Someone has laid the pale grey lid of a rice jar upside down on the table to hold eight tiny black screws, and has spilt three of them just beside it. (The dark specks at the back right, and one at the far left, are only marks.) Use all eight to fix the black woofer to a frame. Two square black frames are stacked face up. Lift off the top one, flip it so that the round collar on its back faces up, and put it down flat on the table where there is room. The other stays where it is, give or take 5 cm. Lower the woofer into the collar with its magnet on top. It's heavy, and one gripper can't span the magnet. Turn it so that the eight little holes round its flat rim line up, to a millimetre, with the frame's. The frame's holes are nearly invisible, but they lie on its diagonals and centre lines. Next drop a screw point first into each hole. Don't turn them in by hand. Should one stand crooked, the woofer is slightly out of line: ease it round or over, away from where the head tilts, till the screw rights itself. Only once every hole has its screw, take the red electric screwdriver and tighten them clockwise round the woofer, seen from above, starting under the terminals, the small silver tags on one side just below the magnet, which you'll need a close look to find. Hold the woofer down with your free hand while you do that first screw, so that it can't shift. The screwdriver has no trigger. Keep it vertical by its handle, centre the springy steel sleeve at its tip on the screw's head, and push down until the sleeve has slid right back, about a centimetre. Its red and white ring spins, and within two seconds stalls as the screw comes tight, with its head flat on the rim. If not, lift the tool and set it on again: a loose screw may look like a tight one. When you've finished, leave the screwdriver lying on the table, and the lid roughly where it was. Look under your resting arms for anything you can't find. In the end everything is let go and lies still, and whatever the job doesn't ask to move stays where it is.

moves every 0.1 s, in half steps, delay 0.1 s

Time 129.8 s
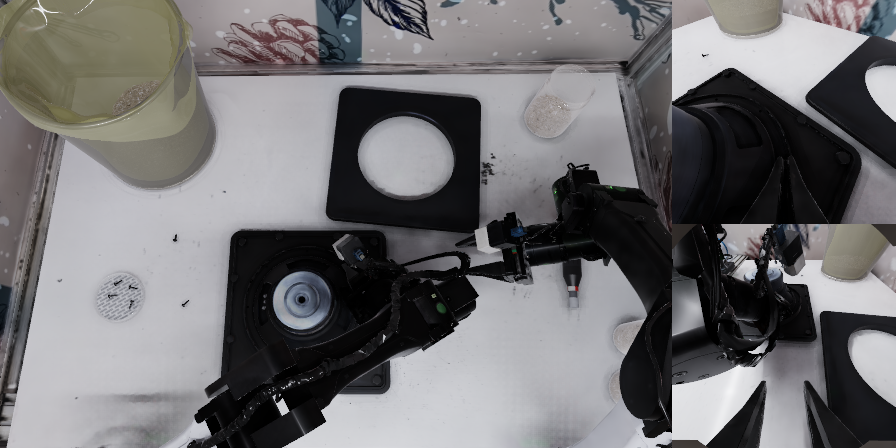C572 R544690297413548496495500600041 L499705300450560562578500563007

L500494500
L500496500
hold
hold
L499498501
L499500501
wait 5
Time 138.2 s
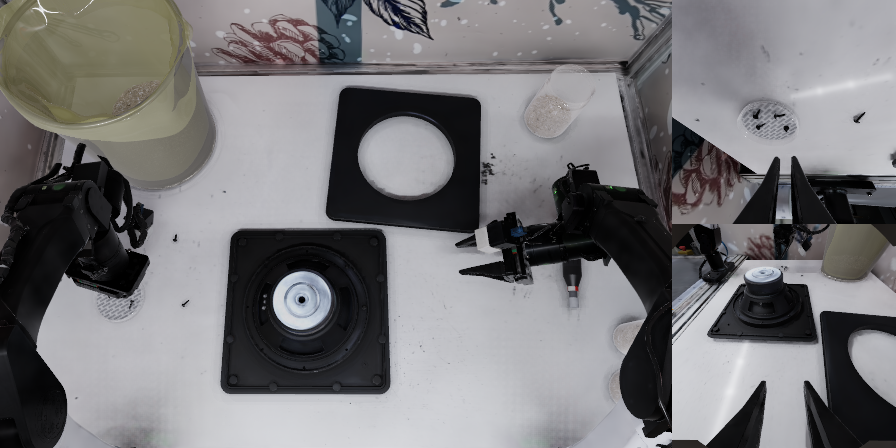C572 R544690297413548496495500600041 L407701286487595473596505472014

L491518511503504492500
L490522509505502493500
L490524507503500494500
L491526505503500494500
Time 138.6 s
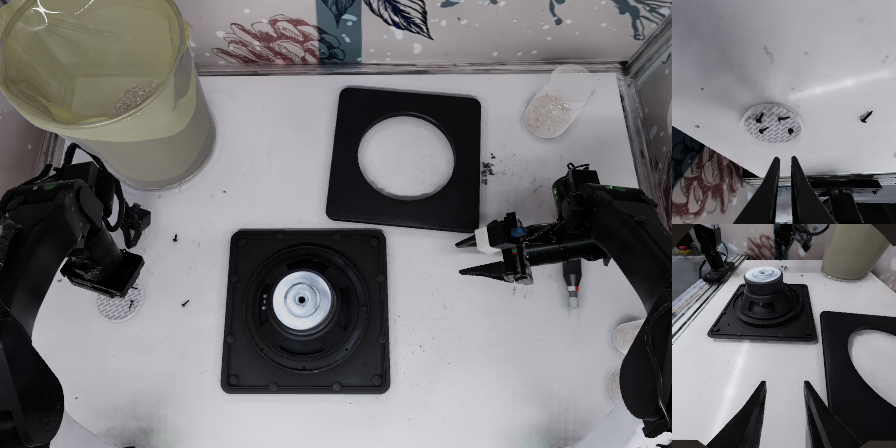C572 R544690297413548496495500600041 L406702287489596473595503470014

L491526502
L494526500
L497520500
L500516503
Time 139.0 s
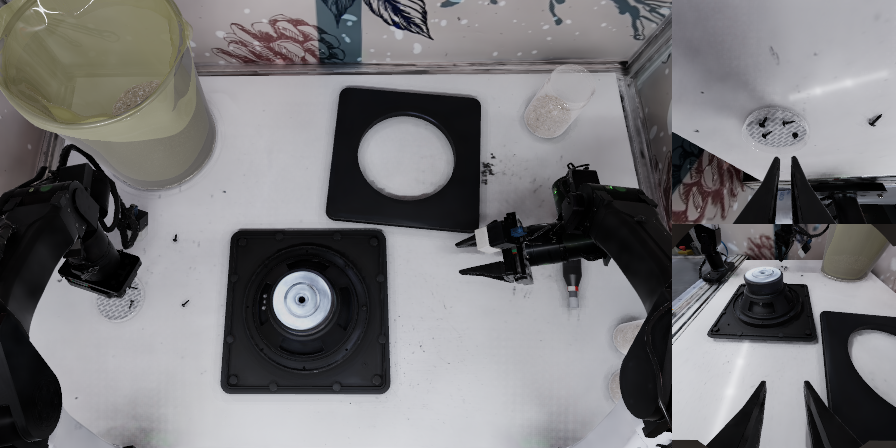C572 R544690297413548496495500600041 L404704287490596473595502470014

L500514503
L500514503
L500514503
L501512501
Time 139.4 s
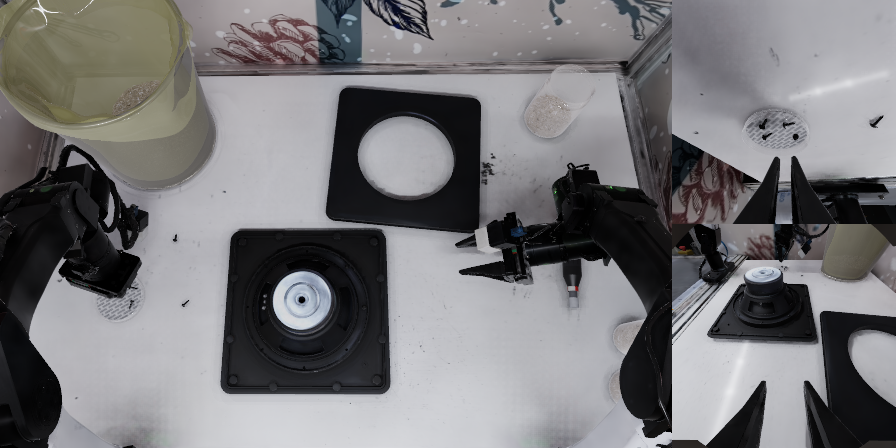C572 R544690297413548496495500600041 L404705287490596474595502470014

L500508500
hold
hold
hold
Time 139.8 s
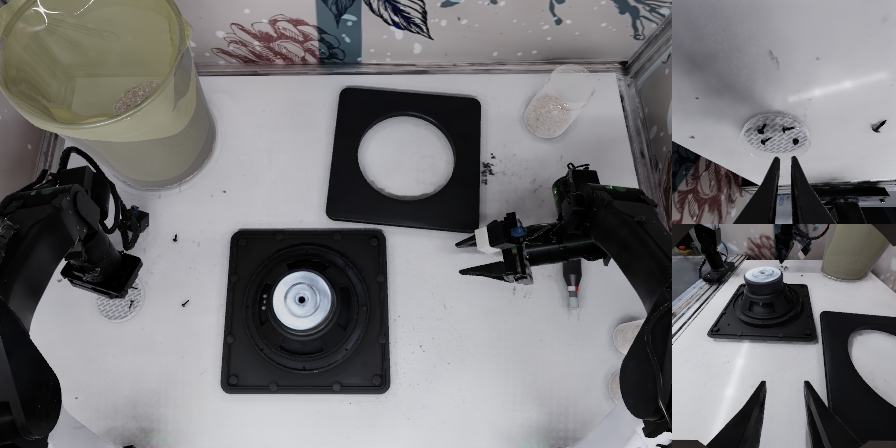C572 R544690297413548496495500600041 L404706287491596474595501470014

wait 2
L507498496500498500500
L512496495500494500500
L516494494500492500500
L519490494500490500500
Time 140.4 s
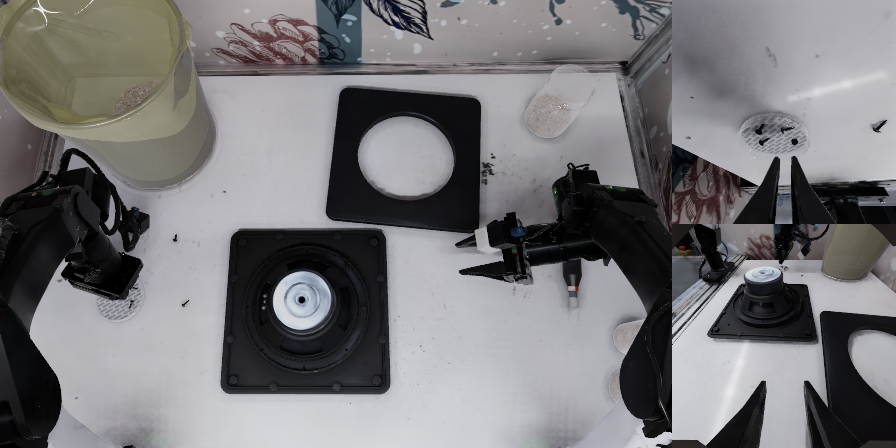C572 R544690297413548496495500600041 L405706287492596474596500471014

L519490494501490501500
L516492494501492501500
L512494495501494501500
L507492499503494500500
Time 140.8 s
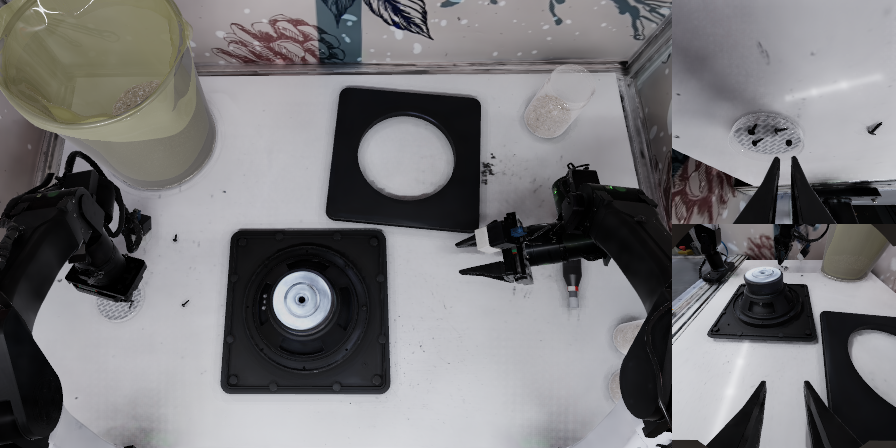C572 R544690297413548496495500600041 L406707285493596472597500474013

L506490503
L506488503
L506488503
L506488503
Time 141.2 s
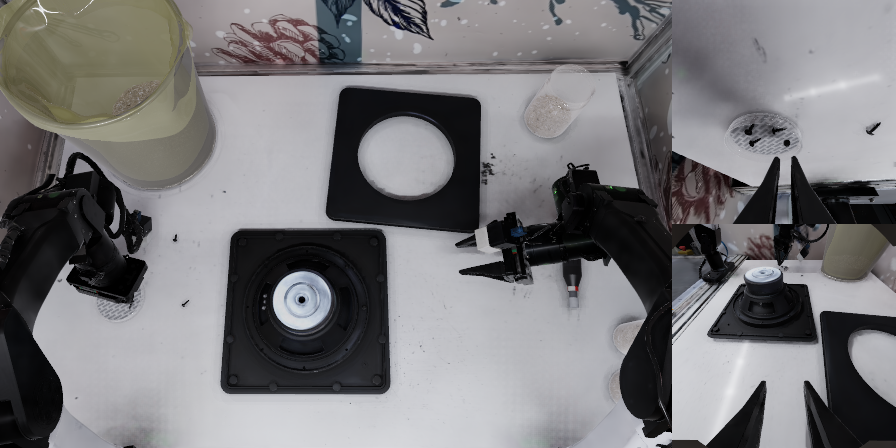C572 R544690297413548496495500600041 L407707285493596472597499475013

L504488504
L503488503
L503490503
L503490503
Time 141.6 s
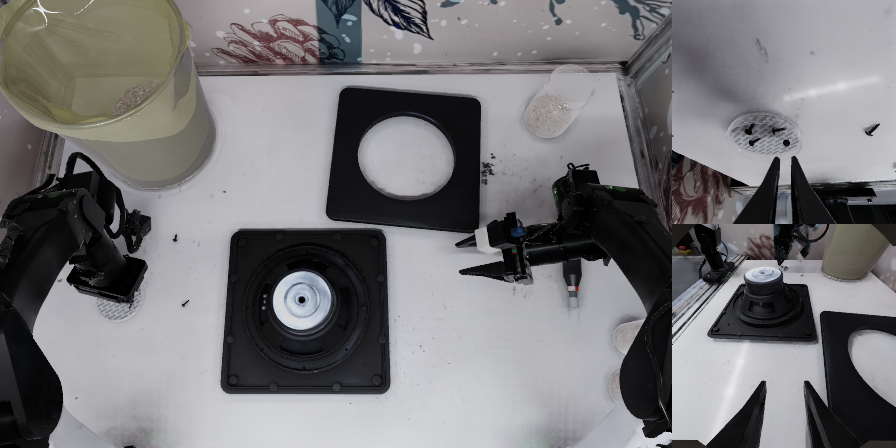C572 R544690297413548496495500600041 L407707285493596473597500476013

L501492501
hold
hold
hold
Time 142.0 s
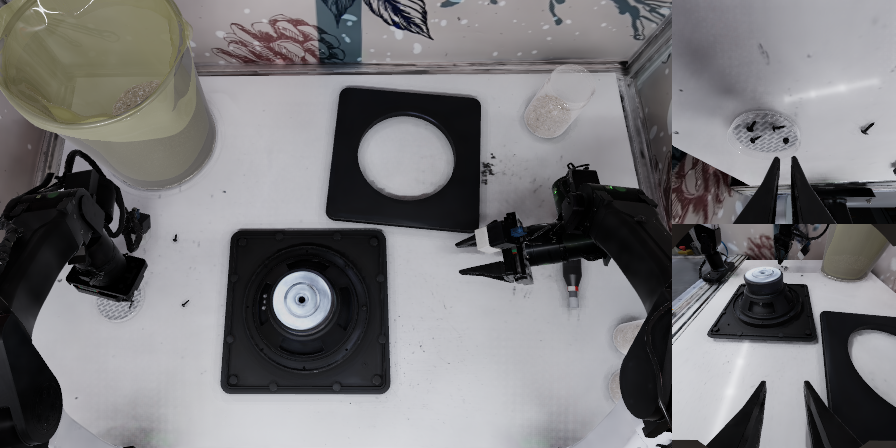C572 R544690297413548496495500600041 L407706286493596474597501477013

hold
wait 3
L501502504504486504512
L501502507508472506512
L500504506511458509507
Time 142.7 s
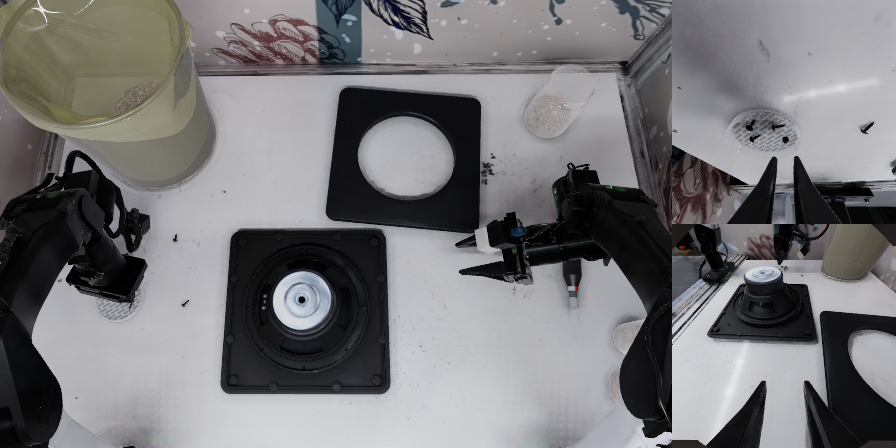C572 R544690297413548496495500600041 L407706285493596474598502481024

L500506506512452510500
L498508504514448509500
L497508506514446509500
L497508506514444509500
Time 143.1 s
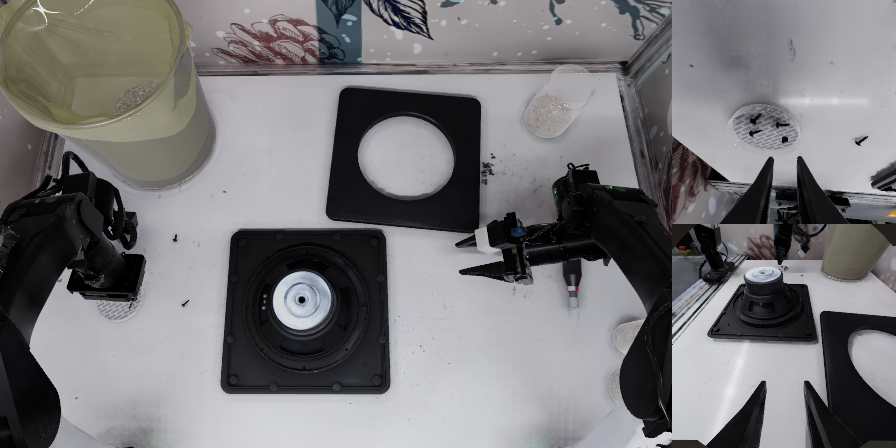C572 R544690297413548496495500600041 L408706285494597477600506500025

L497508506514442509500
L494508505514442506500
L493508504514442506500
L491508505514442506500
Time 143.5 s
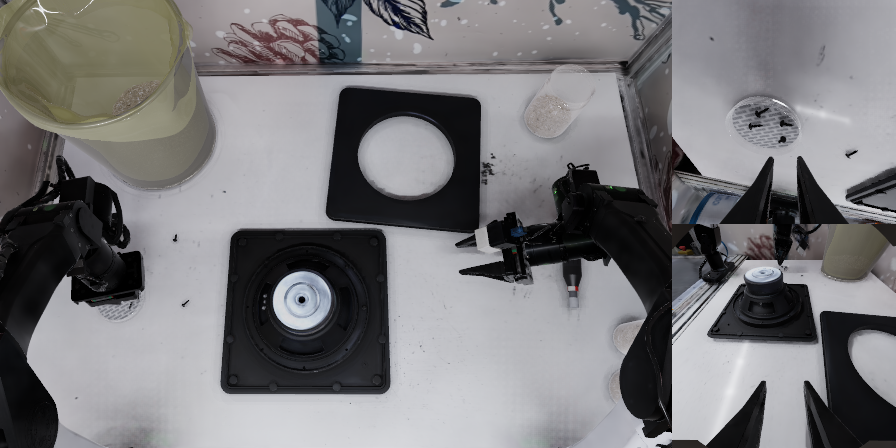C572 R544690297413548496495500600041 L408706285496598481595510529025

L493508507514442506500
L493508507514442506500
L493508507514442506500
L493508507514442506500
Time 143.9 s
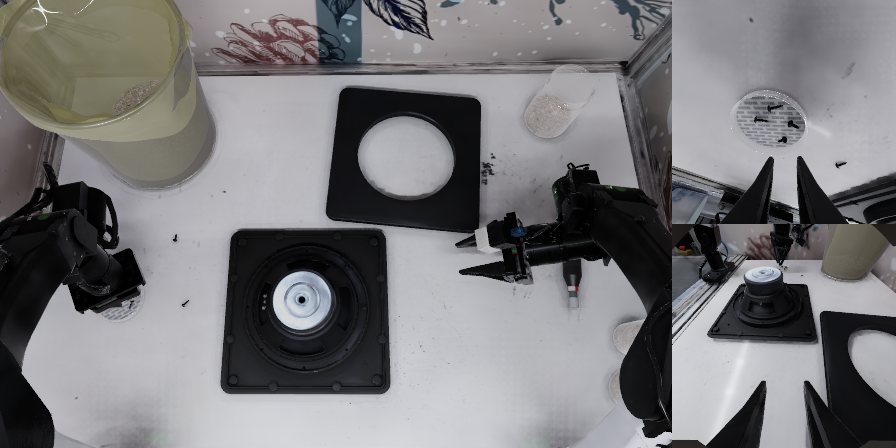C572 R544690297413548496495500600041 L408706285498599485584510554025

L493508507513440505500
L490508507513440505500
L490508507513440505500
L491508505513442505500
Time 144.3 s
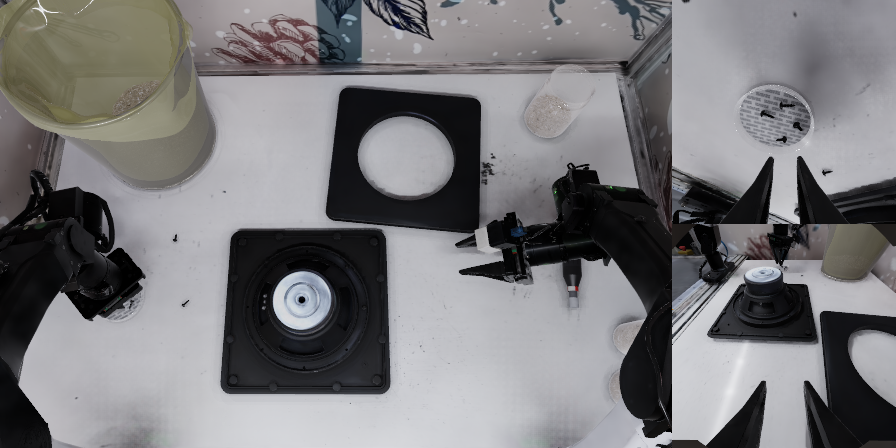C572 R544690297413548496495500600041 L408706285500599490566508575025

L491508505511442503500
L490508507513442502500
L490508507513440502500
L490510504510450502500
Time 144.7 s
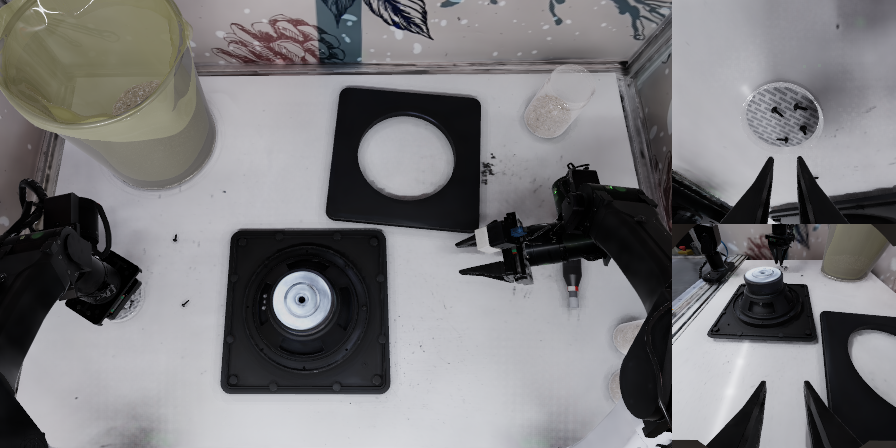C572 R544690297413548496495500600041 L408707284501600494543505590025

L491512505510458502500
L491516502507472502500
L492518500504482502500
L491512502504490502500
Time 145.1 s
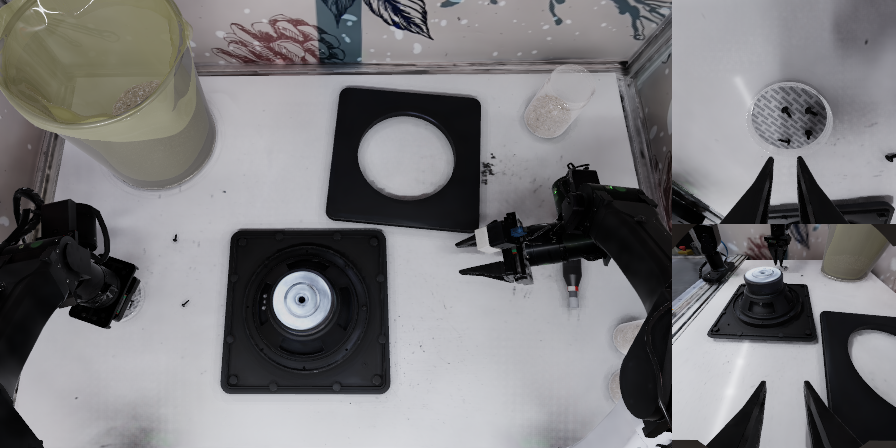C572 R544690297413548496495500600041 L408708284501600497529503596025

L490510504504494502500
L490508504504496502500
L490506504
L491506502
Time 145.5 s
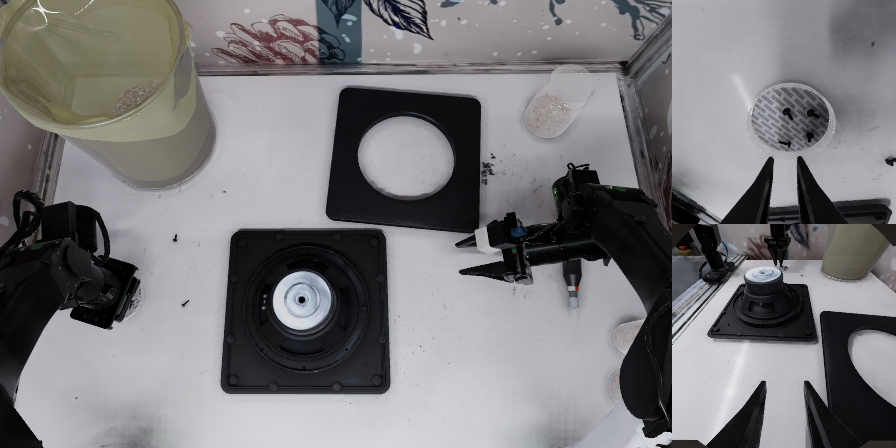C572 R544690297413548496495500600041 L408708284502600497528502596025

L491506502
L493506501
L494504503
L497502503
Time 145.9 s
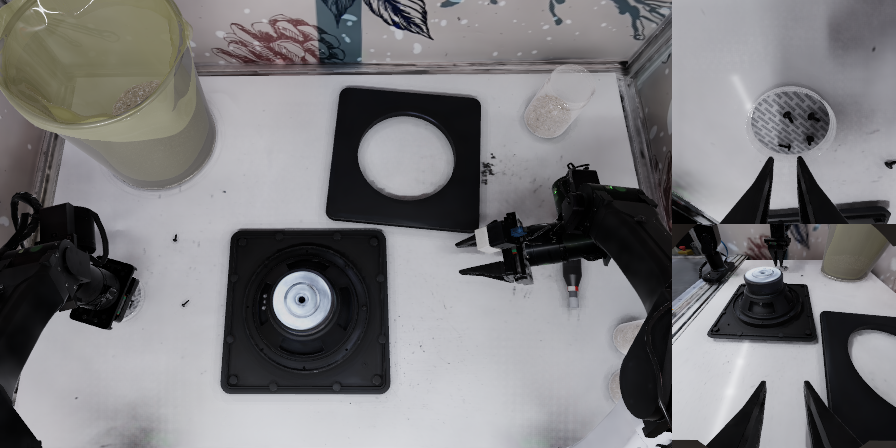C572 R544690297413548496495500600041 L407709284501600499527501596025

hold
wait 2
L499504499
L499508499
L499512499
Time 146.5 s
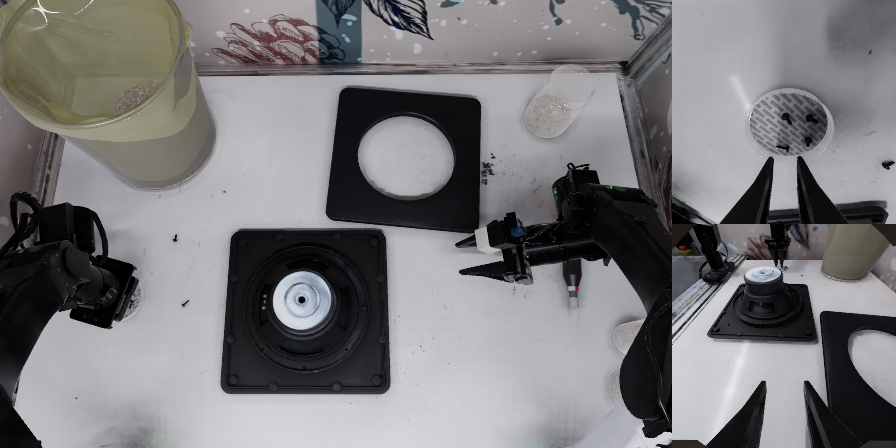C572 R544690297413548496495500600041 L407709285501600499527500596025

L499516499
L497518497
L499520499
L499522496
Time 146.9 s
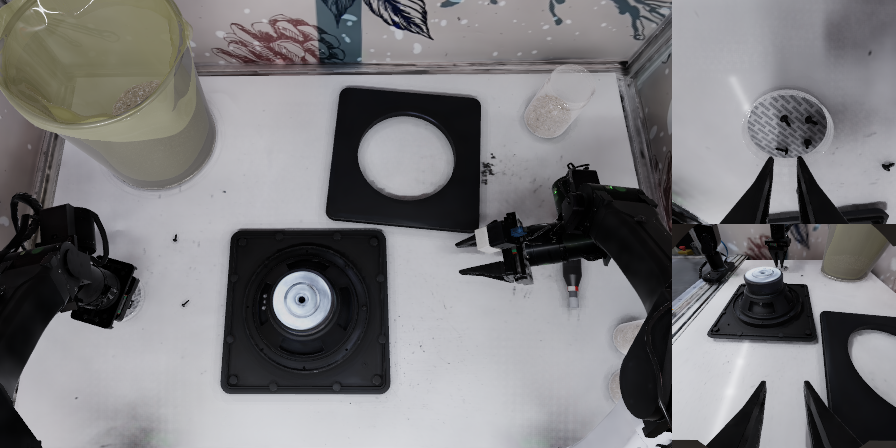C572 R544690297413548496495500600041 L407710285501600500527499596025

L499524496
L499522496
L499518496
L499514496
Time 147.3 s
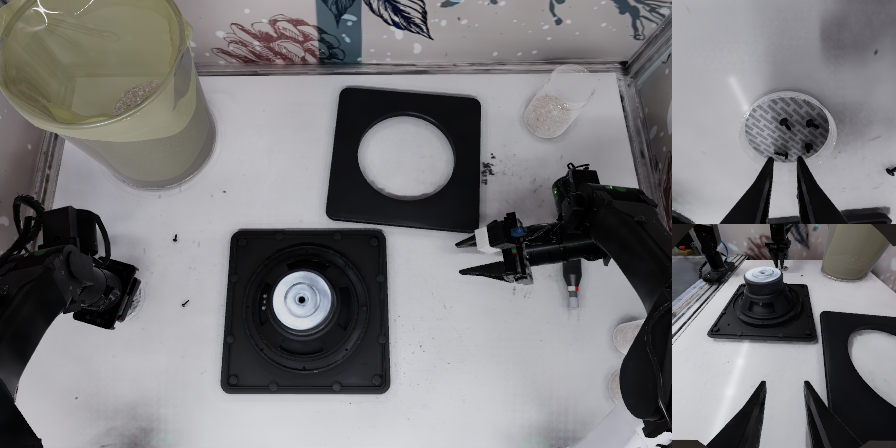C572 R544690297413548496495500600041 L407711285501600501527499596025

L500514494
L500514494
L499514493493500501500
L500512494
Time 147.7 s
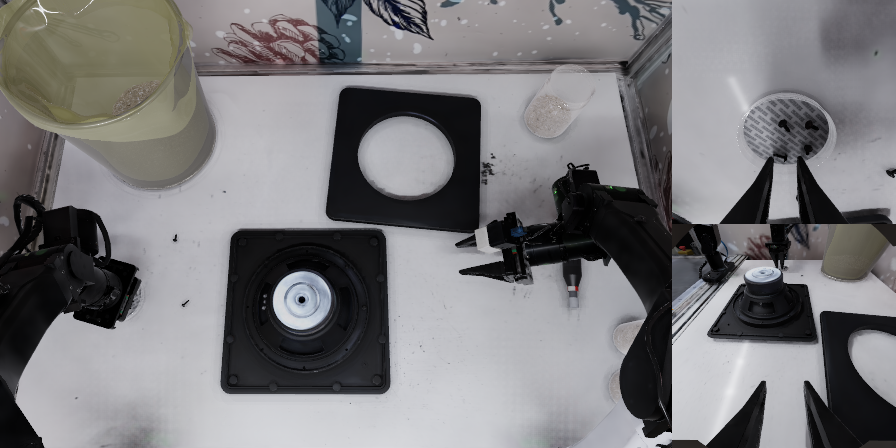C572 R544690297413548496495500600041 L407712285501600500527499596025

L500506494
hold
hold
hold
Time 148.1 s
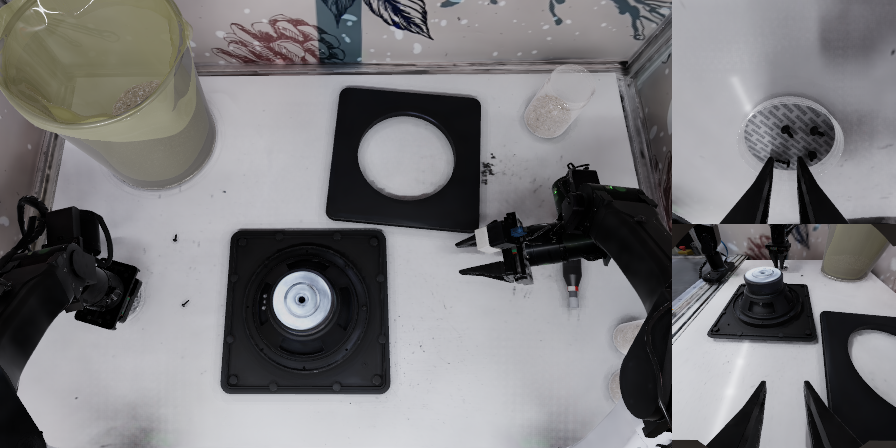C572 R544690297413548496495500600041 L407713284500600499526501596025

L503500500500500500495
L501500499500500500495
L501500499500500500495
L500500500500500500495
L500498500501500499495
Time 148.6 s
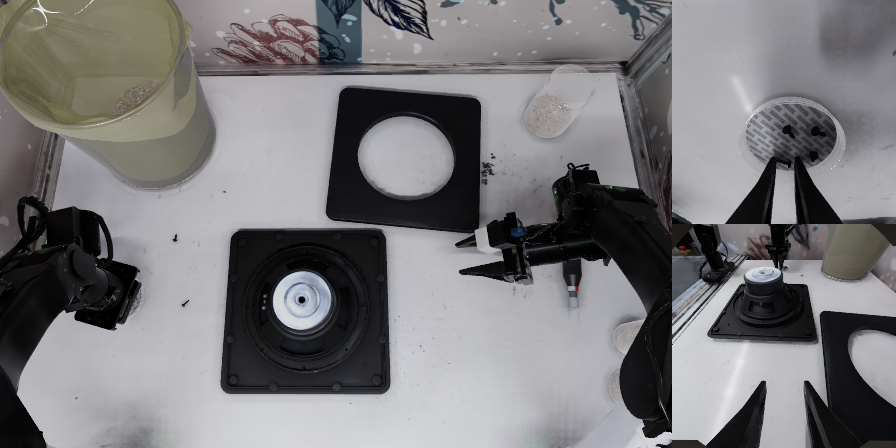C572 R544690297413548496495500600041 L407713284500600498526502597018

L501500501501500499495
L501500501501500499495
L503498503501500499495
L501498501501500499495
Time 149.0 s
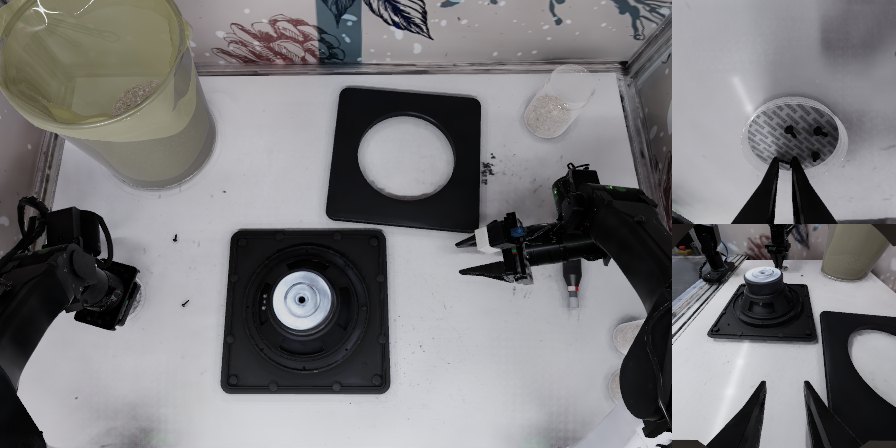C572 R544690297413548496495500600041 L407713284500600498526502597015

L501500501501500499508
hold
hold
hold
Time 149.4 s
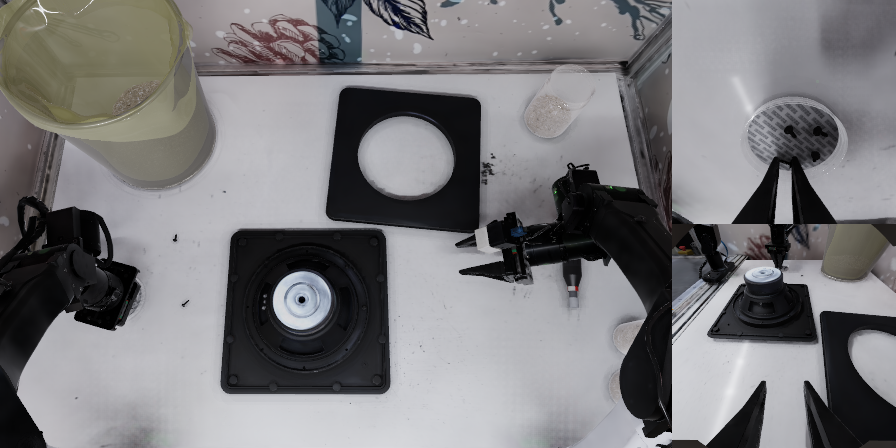C572 R544690297413548496495500600041 L407713284500600498526502597015

L503494500
L503488497
L499488501
L495488507
L491490511
L488488514
L485490519
L484494521
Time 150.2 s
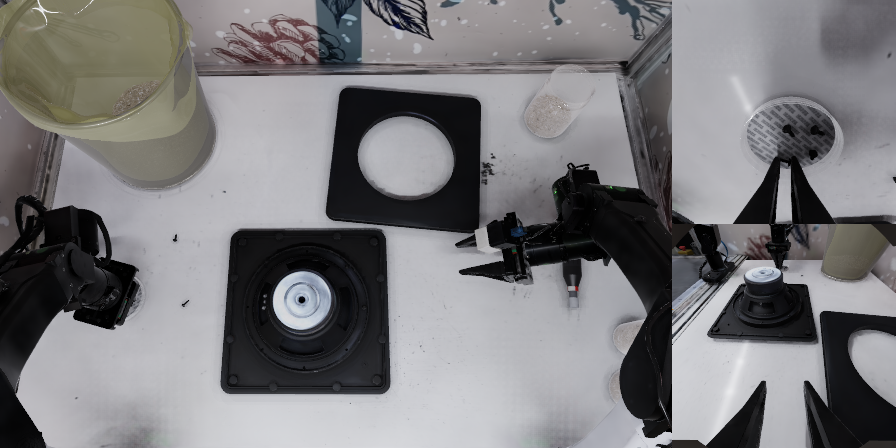C572 R544690297413548496495500600041 L406712285501600499525501597013

L488502514
L491506505
L493504504
L493502504
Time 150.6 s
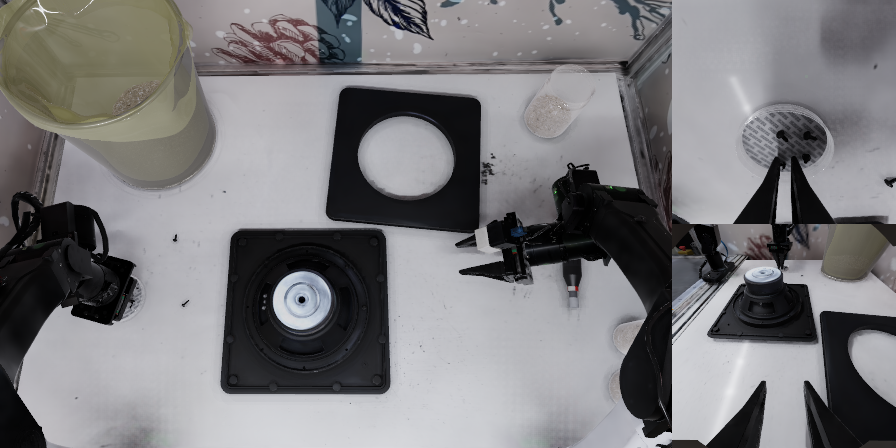C572 R544690297413548496495500600041 L406712286501600499525501597013

L493502504
L493502504
L493502504
L494502505
L496500504
L498498504
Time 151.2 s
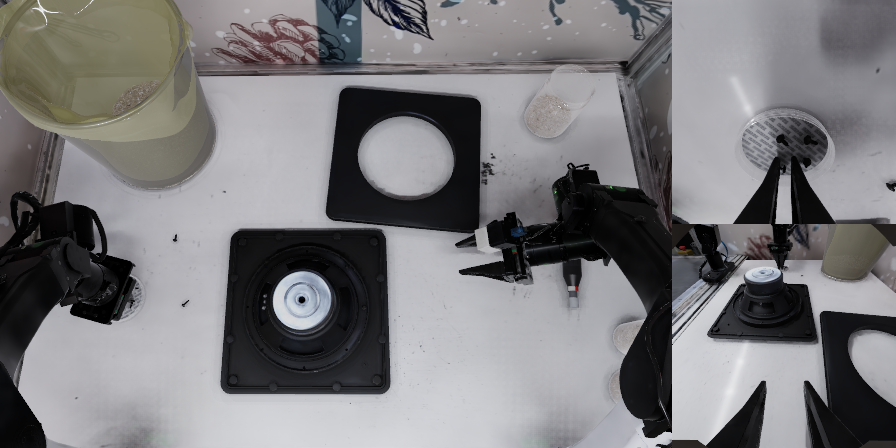C572 R544690297413548496495500600041 L405713286501600498526502597013

L498496504
L499496501
hold
hold
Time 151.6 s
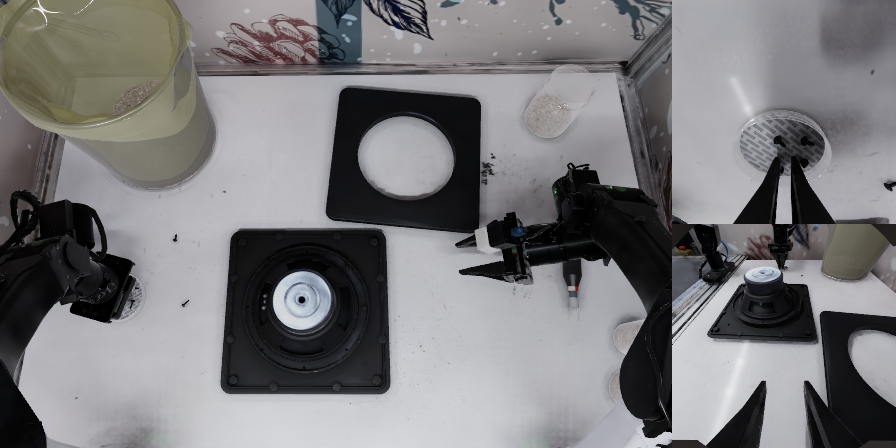C572 R544690297413548496495500600041 L405713287501600499526501597013

L499498499500500500514
L499498499500500500512
L499498499500500500506
hold
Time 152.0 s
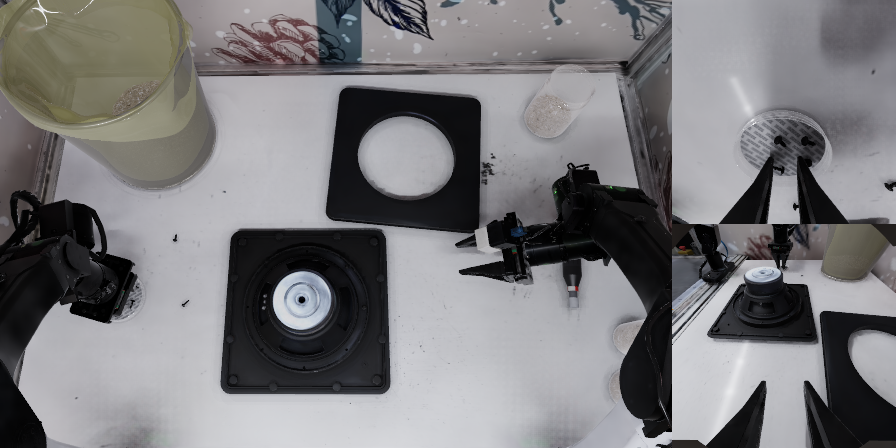C572 R544690297413548496495500600041 L405713287501600499526501597025

hold
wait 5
L502490496500500500491
L503480492500500500491
L502472493501500501495
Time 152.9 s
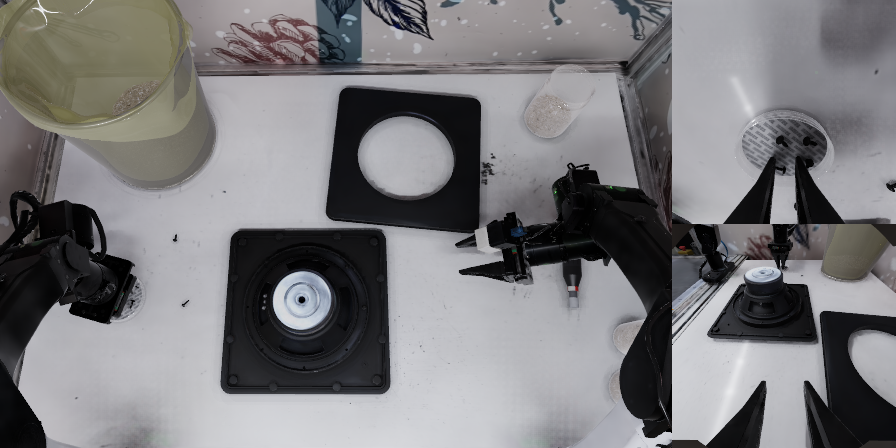C572 R544690297413548496495500600041 L405713286501600498526502597019

L501464499
L500464503501506501500
L500470503499514501500
L500480500496528501500
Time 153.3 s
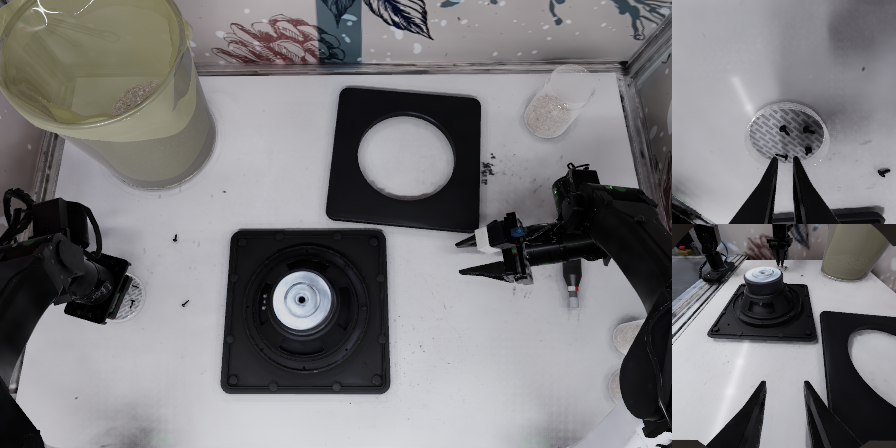C572 R544690297413548496495500600041 L405709286501600498527502596017

L500486497494540503500
L502492496491548502500
L503496497491552502500
L503500497489554502500
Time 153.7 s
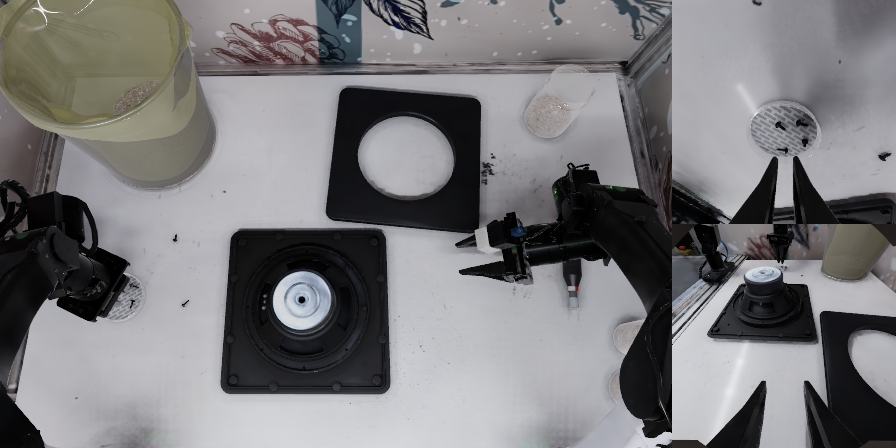C572 R544690297413548496495500600041 L404705287500600497545503589017

L502504496487556501500
L504506496486558499500
L504506496486558499500
L504504496486558499500
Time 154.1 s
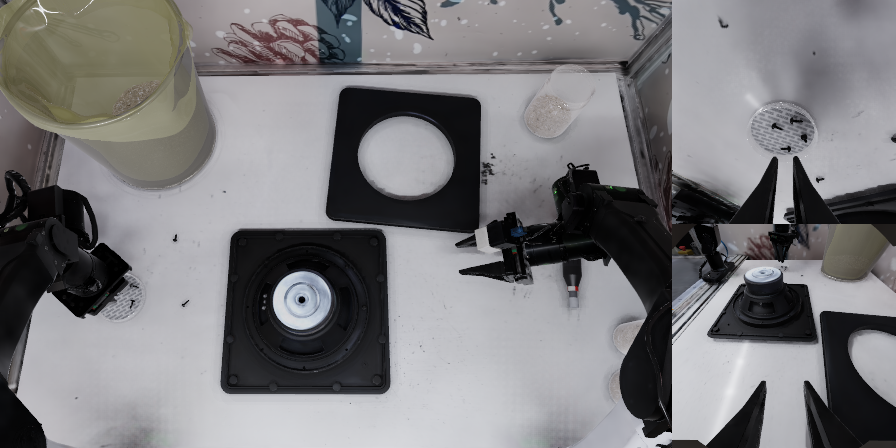C572 R544690297413548496495500600041 L404705287499600492567506574017

L507506496486558499500
L506506495486558499500
L506506495486558497500
L504504496486558497500
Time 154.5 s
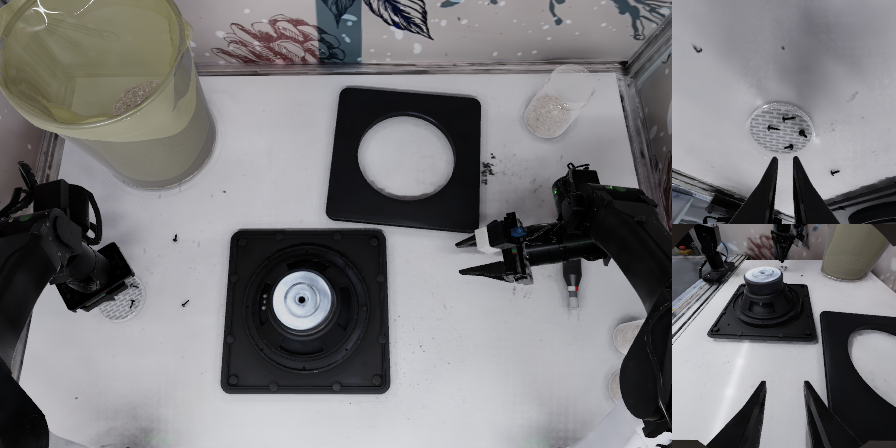C572 R544690297413548496495500600041 L404705287498599488584508553017

L504504499486558497500
L506504497486558497500
L507506496485558495500
L506506495483556494500
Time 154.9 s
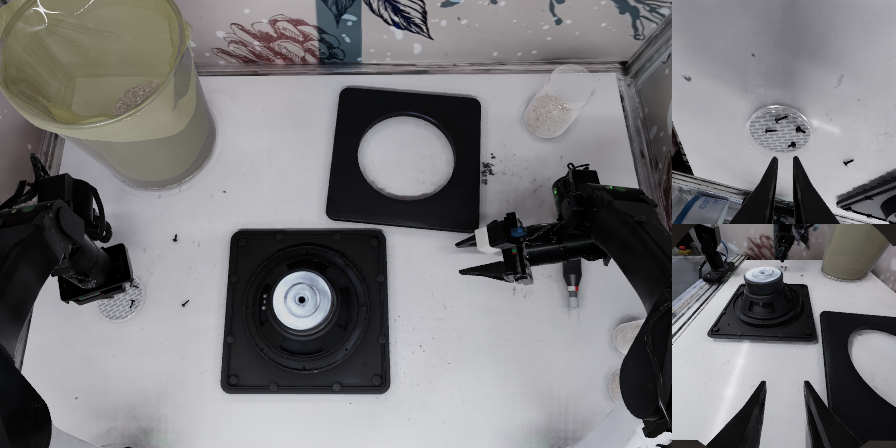C572 R544690297413548496495500600041 L404704288496599484595508529017

L506506495483556494500
L506506495483556494500
L506504495485558492500
L506506497485558492500
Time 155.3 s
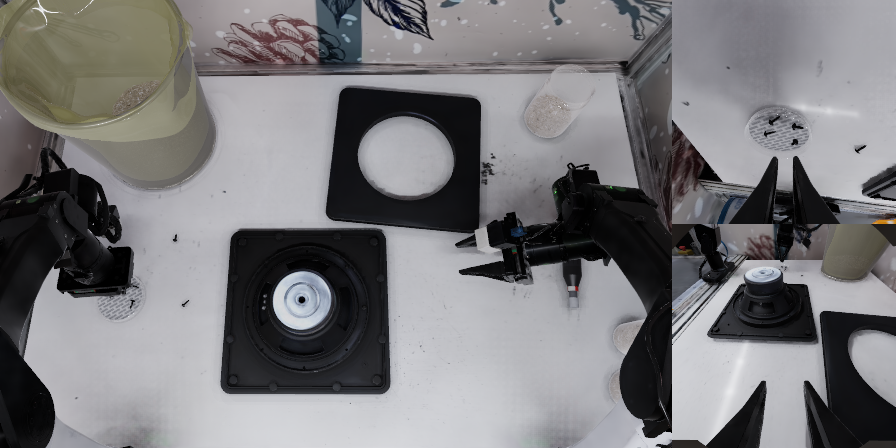C572 R544690297413548496495500600041 L404704288495598480600506503017

L507506499483556491500
L508512500485546492500
L509516498487536495500
L509514495490524495500
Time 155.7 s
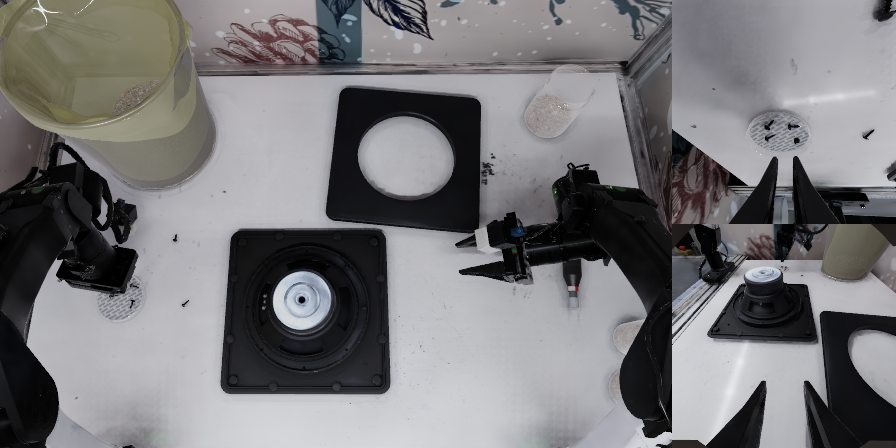C572 R544690297413548496495500600041 L404704289493597477598502480017

L506512495493514498500
L506510495493508498500
L507510496494504500500
L507510496494504500500
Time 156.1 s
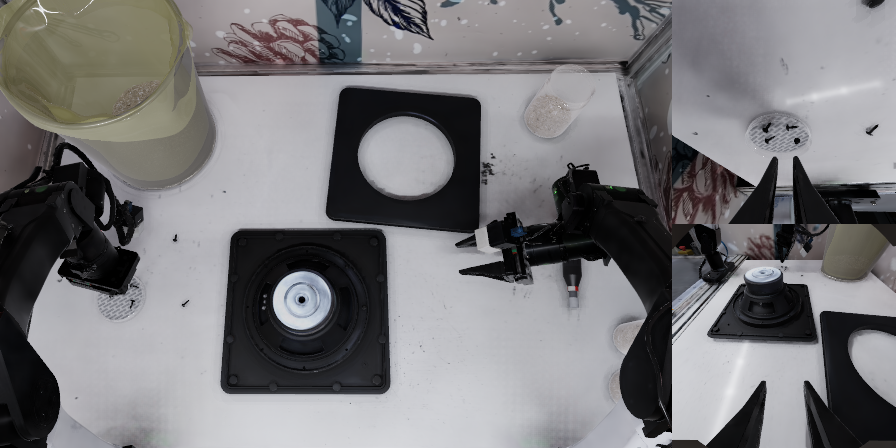C572 R544690297413548496495500600041 L404705289493597476597501476017

L507510496
L507508496
L503504497
hold
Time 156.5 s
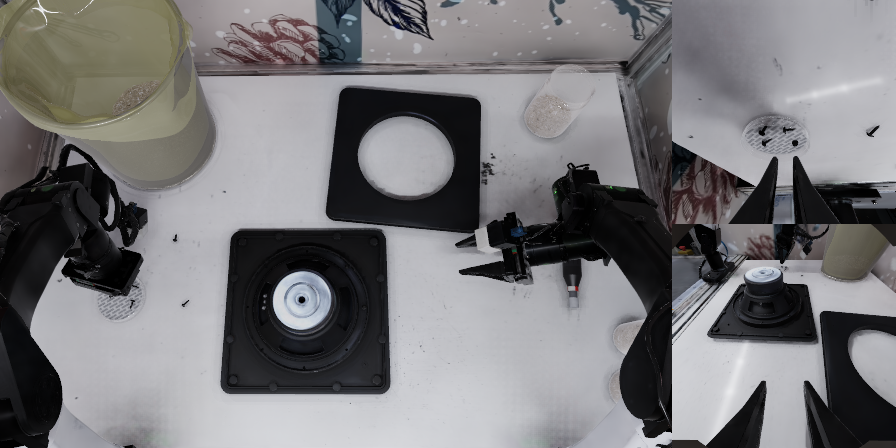C572 R544690297413548496495500600041 L405706288492596475597501474017

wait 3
L506498495
L509498492500498500500
L513496488
L515494484500496500500
L515494484
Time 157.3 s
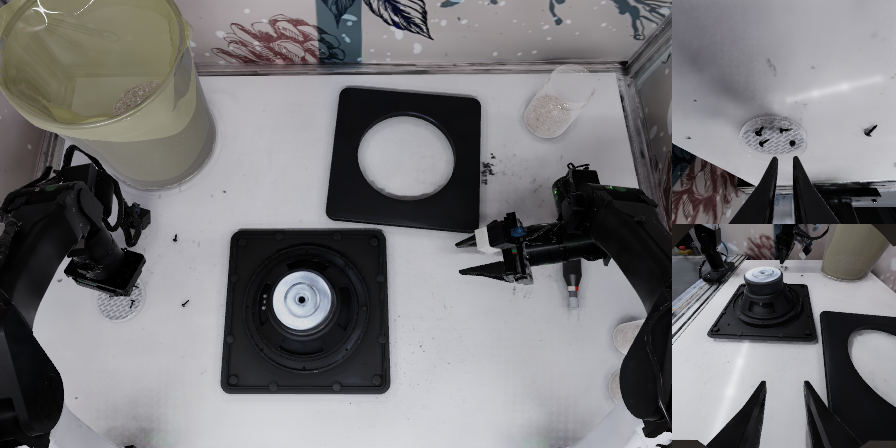C572 R544690297413548496495500600041 L406706288492596474596501473017

L510494488501494499500
L507496490504494499500
L506494492504494499500
L505494493504494499500
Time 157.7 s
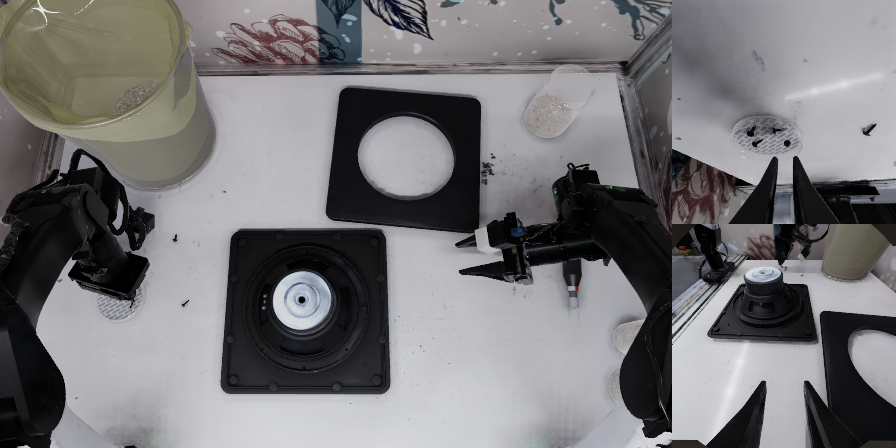C572 R544690297413548496495500600041 L407707286492596472596500473017

L503490500507494499500
L503490500507494499500
L503490500507494502500
L503490500507494502500
L501490501506496500500
